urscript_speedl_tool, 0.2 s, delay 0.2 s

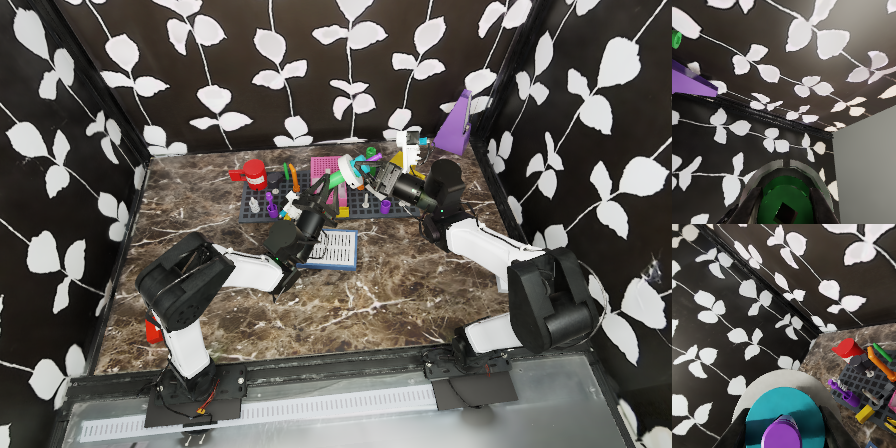R 51 580 531, -86 -5 51, 30 76 58, 40. L -22 621 521, 41 -27 87, -53 -85 -1, 28. Camera 880, -1 84 55, 100 1 0

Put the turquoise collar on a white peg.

speedl(in_tool([0.012, 0.001, -0.012, 0.00, 0.00, 0.00]), a=5) # right
rq_move(255) # right
speedl(in_tool([0.000, 0.000, 0.000, 0.00, 0.00, 0.00]), a=5) # left
rq_move(255) # left
